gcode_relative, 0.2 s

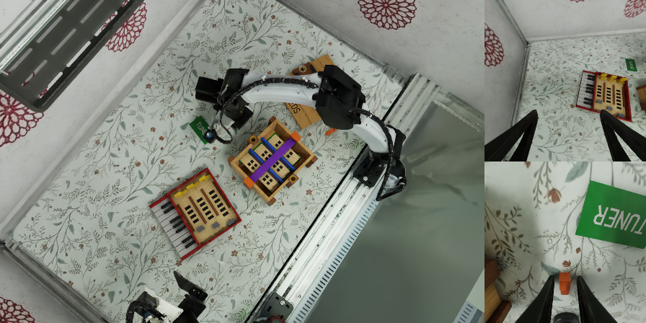R 428 -129 17, 1 7 -100, 100 -8 1, 31. L 270 330 227, 76 -7 -64, -10 -100 -1, 89. Camera 219 106 985, 11 -15 -98, -81 -59 0

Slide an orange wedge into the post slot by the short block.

T1 G91 G1 X1.0 Y-0.8 Z0.1 A0.1 B-0.1 C-0.2 S1.8
T2 G91 G1 X0.0 Y0.0 Z0.0 A0.0 B0.0 C0.0 S89.4
